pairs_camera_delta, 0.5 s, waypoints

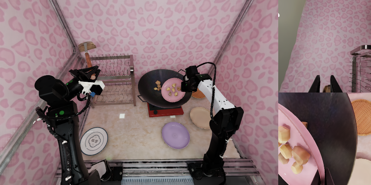R 348 -23 873, 9 20 98, 99 5 -10, 6. L -184 -100 502, 62 -68 39, 20 62 76, 18. Camera 871, -3 -66 -75

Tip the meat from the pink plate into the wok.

R: position x=-23 y=-10 z=-9 rotation rx=+10.9 ry=+9.2 rz=-19.9 grip=-6 | L: position x=+0 y=+0 z=+0 grip=-18
